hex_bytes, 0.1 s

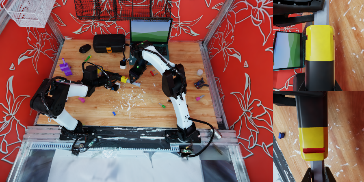R -21 768 466, -37 87 -32, 41 46 79, 20. L -122 781 504, 76 39 52, -14 88 -45, 33. Camera 869, 1 89 46, 100 -1 0

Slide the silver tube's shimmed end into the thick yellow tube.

8147FD8068068067F8D62800800800800800800C8F
